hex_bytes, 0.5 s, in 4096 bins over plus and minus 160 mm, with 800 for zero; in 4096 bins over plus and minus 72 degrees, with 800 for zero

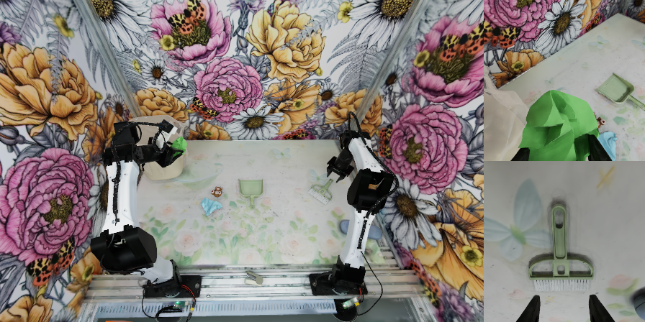R 434 794 554, -7 100 -7, 71 0 -70, 41. L -240 559 517, 54 53 65, 75 5 -66, 45. Camera 884, 0 77 64, 100 0 0

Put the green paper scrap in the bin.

8008008008008008008D88A419B8449F4890701FFF
